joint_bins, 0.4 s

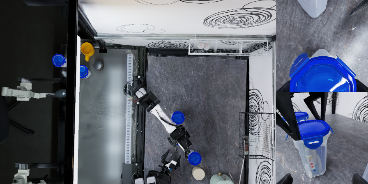R joints 14 92 5 78 -49 -4, 247 -116 116, 45 89 -11, 89 -46 -5, 81. L joints -47 104 90 -56 2 9, 275 -12 151, 18 -28 -94, -84 -54 0, 86. Camera 23 256 2016, -1 2 -100, 100 2 -1

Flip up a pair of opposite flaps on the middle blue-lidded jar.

128 128 128 128 128 128 218 128 128 128 128 128 128 255
